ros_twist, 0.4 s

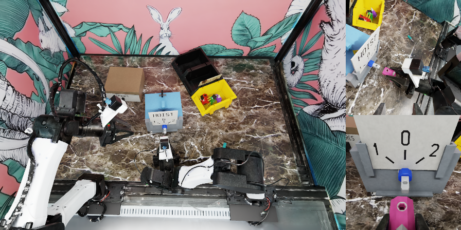R 193 46 71, 95 11 -28, 11 -99 0, 25. L 167 160 268, 19 -81 -56, -86 -41 30, 29. Camera -97 6 875, 47 1 -88, 2 -100 0

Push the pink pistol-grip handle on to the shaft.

right_twist: {linear: {x: 0.023, y: -0.004, z: -0.006}, angular: {x: -0.01, y: 0.01, z: -0.02}}
right_gripper: {position: 0.000}
left_twist: {linear: {x: -0.001, y: 0.001, z: 0.001}, angular: {x: 0.00, y: -0.01, z: 0.00}}
left_gripper: {position: 0.030}
